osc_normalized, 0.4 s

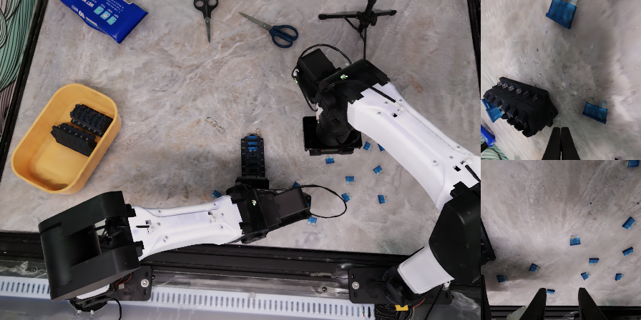R 261 -152 105, -2 -5 -100, 3 -100 5, 30. L 198 -3 26, 54 2 -84, -84 3 -54, 0. Camera -2 -5 845, 31 3 -95, 1 -100 -3

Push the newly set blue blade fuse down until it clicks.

[0.001, -0.001, 0.003, 0.000, 0.000, 0.000, 0.35, 0.003, 0.002, -0.002, 0.006, -0.001, 0.004, 1.00]
